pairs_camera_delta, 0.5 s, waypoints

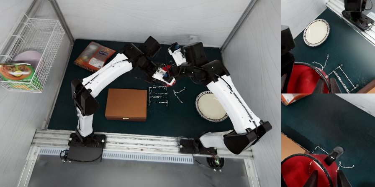R 158 -120 760, -32 -18 93, 86 -47 21, 29. L 118 -54 751, 69 51 51, -58 82 -3, 11. Camera 927, 1 -46 -89

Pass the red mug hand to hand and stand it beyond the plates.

R: position x=+3 y=+4 z=+4 rotation rx=-0.7 ry=+2.7 rz=+3.7 grip=-29 | L: rotation rx=-0.1 ry=-0.2 rz=-0.2 grip=-11
